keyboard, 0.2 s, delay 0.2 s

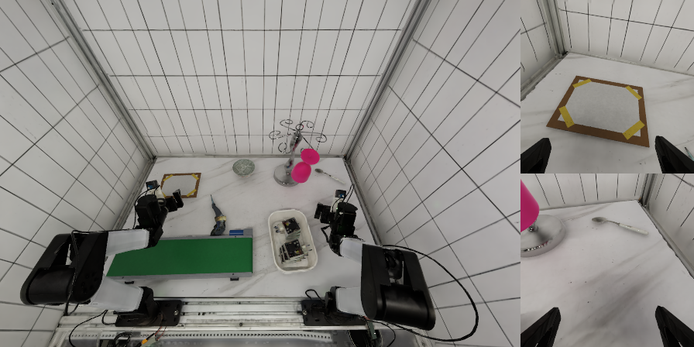R 300 717 417, 15 49 86, 98 2 -19, 94. L -404 685 460, -17 36 92, 97 -8 21, 94. Camera 800, 0 76 65, 100 0 0

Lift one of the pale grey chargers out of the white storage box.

R> a9 r8 s5 k4 q7 l1 x9
